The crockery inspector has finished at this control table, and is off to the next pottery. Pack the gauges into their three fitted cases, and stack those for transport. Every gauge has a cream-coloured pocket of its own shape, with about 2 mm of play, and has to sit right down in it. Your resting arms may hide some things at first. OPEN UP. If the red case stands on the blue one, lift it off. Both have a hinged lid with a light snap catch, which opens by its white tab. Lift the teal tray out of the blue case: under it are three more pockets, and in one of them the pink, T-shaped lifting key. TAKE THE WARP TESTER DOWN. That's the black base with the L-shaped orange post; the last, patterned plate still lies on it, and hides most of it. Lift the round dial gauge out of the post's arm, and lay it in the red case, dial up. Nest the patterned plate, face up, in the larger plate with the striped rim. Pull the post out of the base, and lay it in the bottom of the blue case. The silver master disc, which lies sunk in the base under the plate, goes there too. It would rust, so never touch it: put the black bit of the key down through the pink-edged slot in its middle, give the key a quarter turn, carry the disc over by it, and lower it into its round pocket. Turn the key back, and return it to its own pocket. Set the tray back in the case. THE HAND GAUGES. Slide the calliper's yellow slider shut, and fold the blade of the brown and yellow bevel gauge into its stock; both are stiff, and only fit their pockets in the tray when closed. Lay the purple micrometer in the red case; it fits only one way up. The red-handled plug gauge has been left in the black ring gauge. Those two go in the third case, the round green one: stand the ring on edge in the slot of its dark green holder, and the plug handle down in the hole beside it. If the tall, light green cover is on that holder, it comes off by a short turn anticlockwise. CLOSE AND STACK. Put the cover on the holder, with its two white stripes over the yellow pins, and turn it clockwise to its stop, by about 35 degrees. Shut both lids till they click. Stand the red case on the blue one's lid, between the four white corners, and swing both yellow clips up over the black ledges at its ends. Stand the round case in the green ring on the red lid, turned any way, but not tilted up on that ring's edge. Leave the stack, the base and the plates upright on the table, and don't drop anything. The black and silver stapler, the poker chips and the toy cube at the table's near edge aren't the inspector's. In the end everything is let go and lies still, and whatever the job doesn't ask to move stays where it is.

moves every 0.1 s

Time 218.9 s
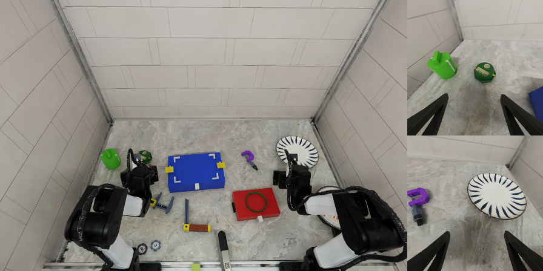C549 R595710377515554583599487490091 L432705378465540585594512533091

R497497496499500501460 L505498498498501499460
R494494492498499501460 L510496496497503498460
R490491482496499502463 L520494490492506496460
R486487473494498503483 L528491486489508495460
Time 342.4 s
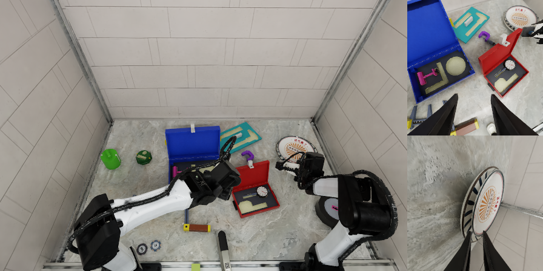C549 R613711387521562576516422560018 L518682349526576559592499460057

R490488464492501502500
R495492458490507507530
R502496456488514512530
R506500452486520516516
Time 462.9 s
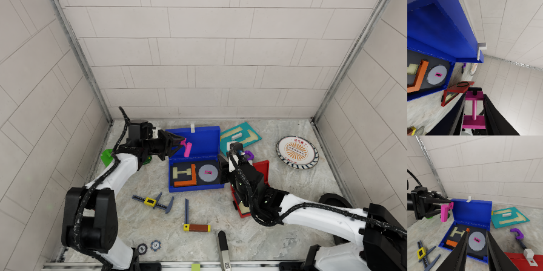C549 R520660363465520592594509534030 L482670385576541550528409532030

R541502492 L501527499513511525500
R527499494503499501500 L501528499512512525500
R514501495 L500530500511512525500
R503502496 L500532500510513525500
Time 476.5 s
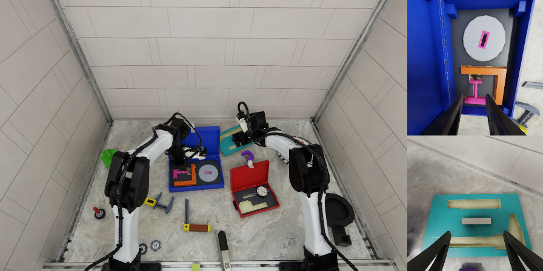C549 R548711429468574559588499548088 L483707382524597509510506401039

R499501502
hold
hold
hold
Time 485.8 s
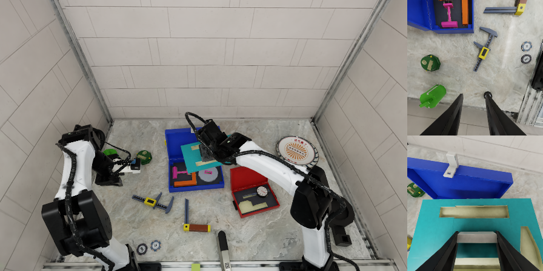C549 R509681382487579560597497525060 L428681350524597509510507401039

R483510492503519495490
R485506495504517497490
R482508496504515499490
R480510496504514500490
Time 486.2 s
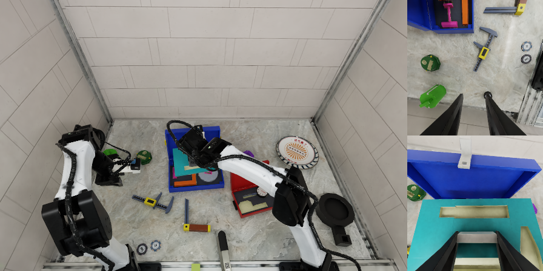C549 R498686380493579561599497515060 L428681350524597509510507401039

R483508498505512500490
R483514499507509503490
R484519500508507505490
R488513504508506506490
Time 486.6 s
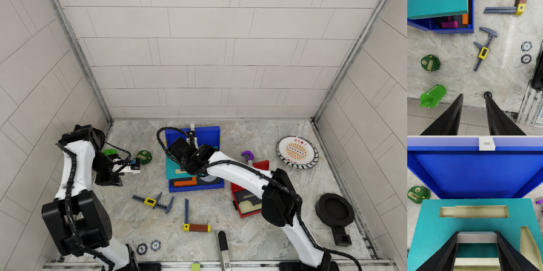C549 R490692379492577563599501511060 L428681350524597509510507401039

R495518507508504506490
R502520509508502505490
R506516507507501504490
R507501506506502503490
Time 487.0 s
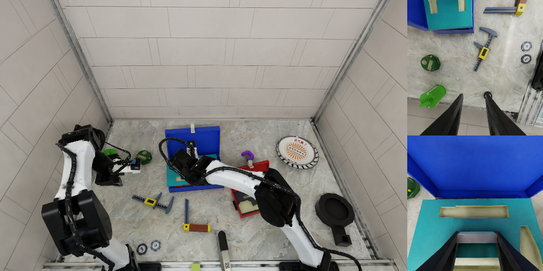C549 R491706378492577563599501512060 L428681350524597509510507401039

R504487506507502504490
R507485505505503502490
R511489502504503500490
R511486502504503500490
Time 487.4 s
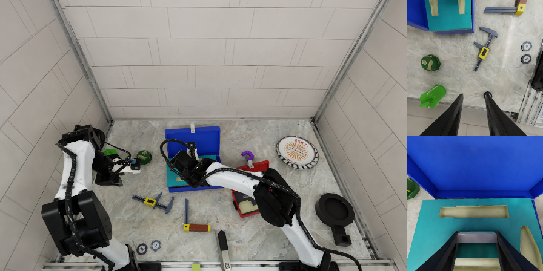C549 R490708379491576564599502512060 L428681350524597509510507401039

R511488501503503499490
R510488502503503499490
R510488502503503500490
R510491501503503499490
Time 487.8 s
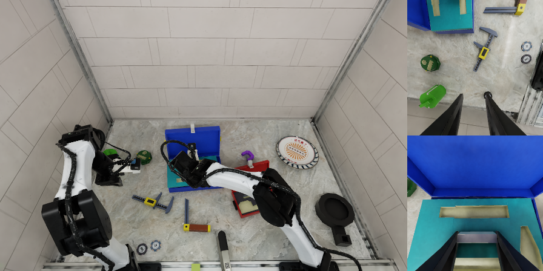C549 R491709379491576564599502512060 L428681350524597509510507401039

R511493501503503499490
R511492501503503499490
R511492501503503498490
R511491501502503498490
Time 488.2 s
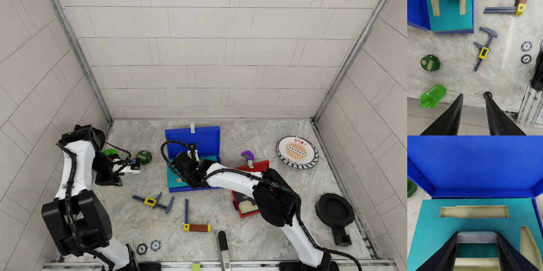C549 R491709379491576564599502512060 L428681350524597509510507401039

R511491500502503498490
R511491501502503498490
R511491501502503498490
R511492501502503498490
R510492501502503498490
R508492501502502499490
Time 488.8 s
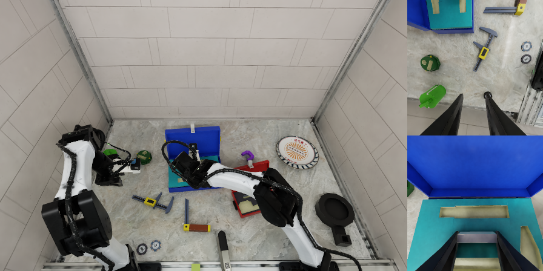C549 R493709379493576565599500511060 L428681350524597509510507401039

R505493501
R502493500
R498494501
R497496500
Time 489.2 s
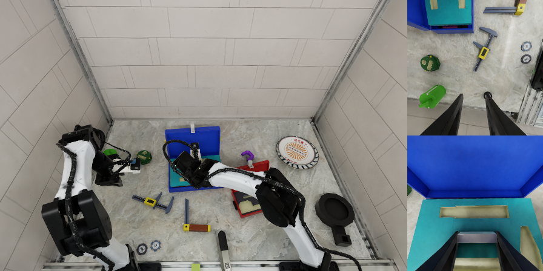C549 R494707379494575566600499509060 L428681350524597509510507401039

R497498500
R497499500
R497499501
R498499501
R498499501
R498499501
R498499500
R498499501
R498499501
hold
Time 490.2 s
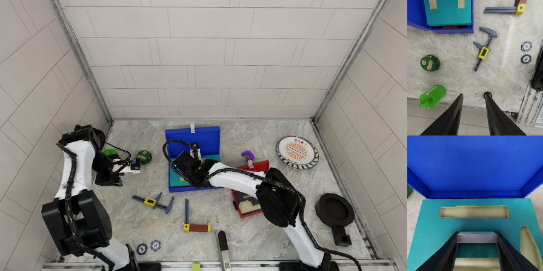C549 R494707379494575566600500509060 L428681350524597509510507401039

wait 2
R498502499
R497505499501501500490
R497505499
R498505500
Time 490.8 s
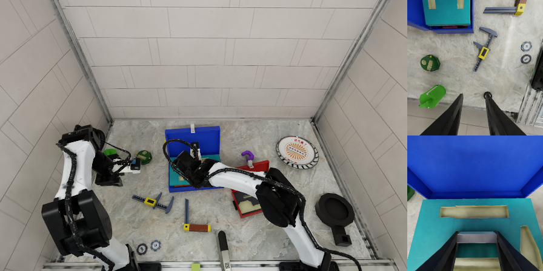C549 R494707379493574566600501509060 L428681350524597509510507401039

R499506499
R499506499
R499506499
R500506499
R499506499
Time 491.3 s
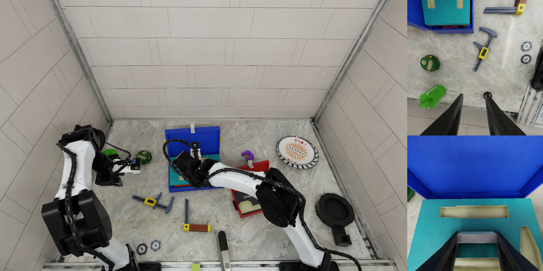C549 R494706379494574567600501508060 L428681350524597509510507401039

R499506499
R499506499
R500506499
R500507500
R500507500
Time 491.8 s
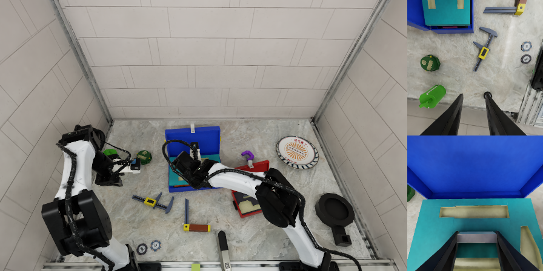C549 R493707379494574567600501508060 L428681350524597509510507401039

R500506500
R500503500
hold
hold
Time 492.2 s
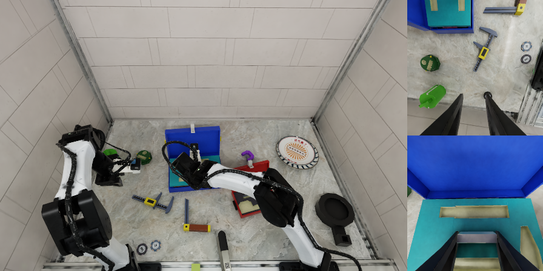C549 R493708379495574567600500508060 L428681350524597509510507401039

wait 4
R500499500
R500500500
R499502500
R499504500
R499507500
R500510500
R500510499
R501510498
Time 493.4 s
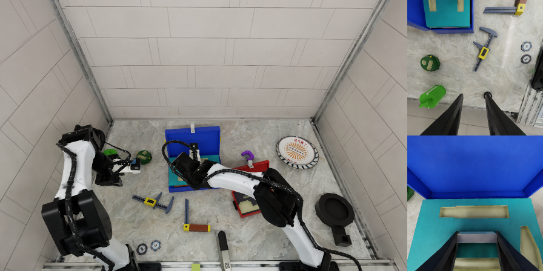C549 R493708380494573568600501508060 L428681350524597509510507401039

R503511498
R503511497
R503511497
R503511497
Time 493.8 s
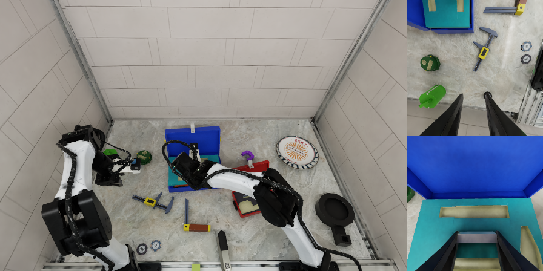C549 R492708380493573568600502508060 L428681350524597509510507401039

R504511497
R503509497
R502505498
hold
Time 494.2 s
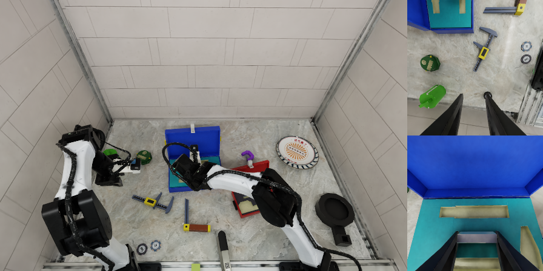C549 R493711379494574567600500508060 L428681350524597509510507401039

hold
hold
R500500500500499500514 L501502500498492500500
R500500500500499500510 L502505501495484500500
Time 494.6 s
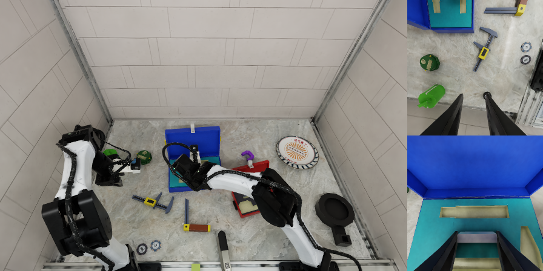C549 R493711379494574567600500508067 L428682349524597509513505401039

R502493495499499499506 L503508501493477500500
R503485491 L503509501492474501500
R505473486498499497500 L503511501491473502500
R507461483498500497500 L503511501490473503500
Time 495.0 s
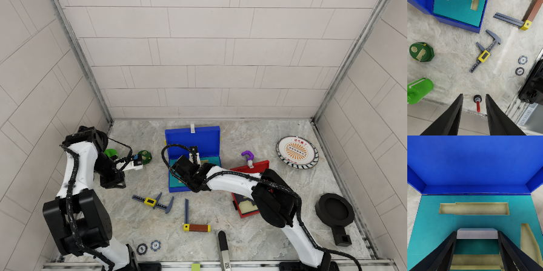C549 R494711377496575566600498509069 L429684349524597506537497407039

R496456477497500506500 L502511502490473503500
R483455472496501515500 L502511502490473503500
R481461475496501517500 L501509501493479503500
R476476470495501519500 L501508501493481503500
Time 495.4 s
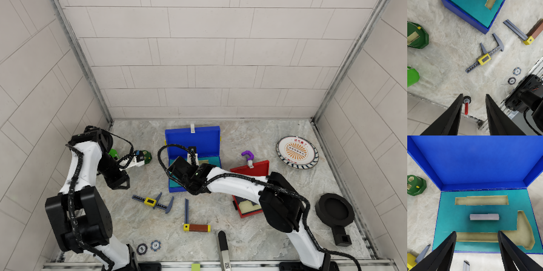C549 R489703370490576565599507508069 L430687349523597503558489419039

R475489467493500520500 L501508501494482503500
R474495465493500521500 L501508501494482503500
R470496463493499522500 L501508501494483503500
R468493464493499523500 L501508501493483504500
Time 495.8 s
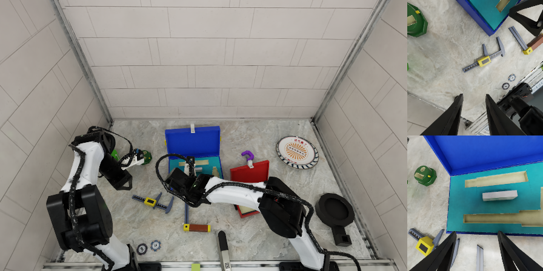C549 R483708359480578560598520507069 L431689348522597500571484432039

R466492464494499524500 L501508501493483504500
R472488473495499521500 L500507501495487503500
R474490473495499520500 L500508501494485503500
R475493471494498519500 L501508501494483503500
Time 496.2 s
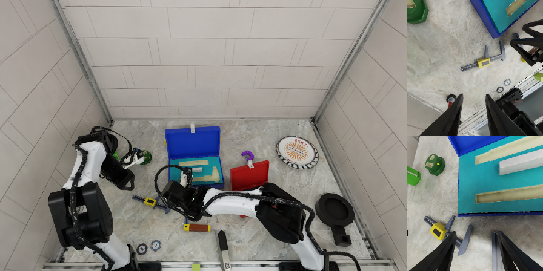C549 R477713349469577556594534506069 L432691348522597498581480445039

R477492473495498517500 L502508501494484503500
R479497470495497514460 L503510500493481503500
R481500469495496512460 L503510500492478503500
R487498478496497509460 L503512501490475503500
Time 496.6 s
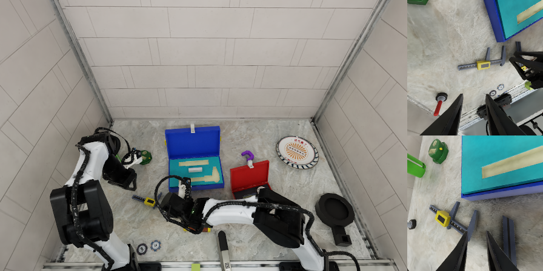C549 R473717340461576553591542506025 L433693348523597495590477464039

R490494487496498507471 L504512501490474503500
R492488496498499506481 L505512501490473503500
R494488499498499505500 L505512500490473503500
R495489499498498504500 L505512501490472502500
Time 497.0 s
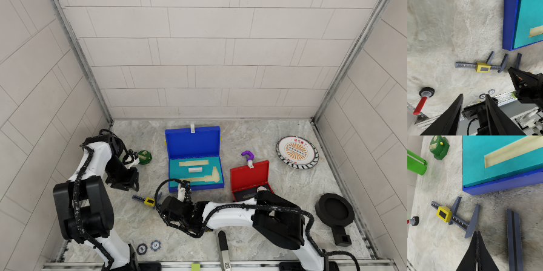C549 R472718338459575552589545506000 L435697347524597491596475491039

R495490498498498503500 L506512501490472502500
R496490499499498503500 L507512501490472501500
R497489500 L508511501490472501500
R498489501 L508511502490472501500
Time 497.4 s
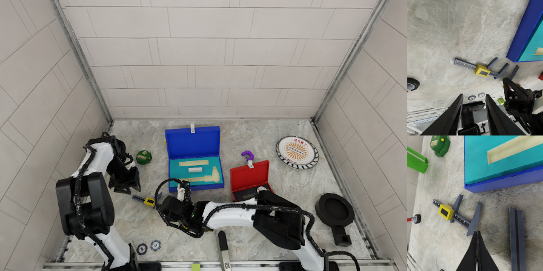C549 R471717337457575550588546506000 L436700347526596488595476521039

R498491501 L508511501490472501500
R499496501 L508512501490472501500
L508512501490472501500
L508512501490472501500
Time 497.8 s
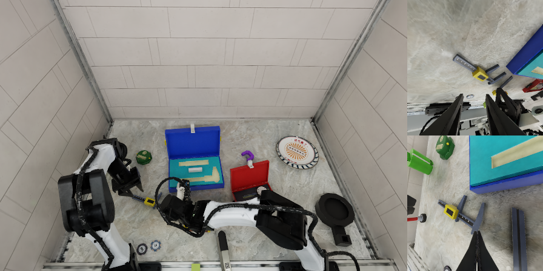C549 R470715337456574550588548507000 L438703347530594486585480548039

L508512501490473501500
L509511501490473501500
L509511501490472501500
L508512501489472501500
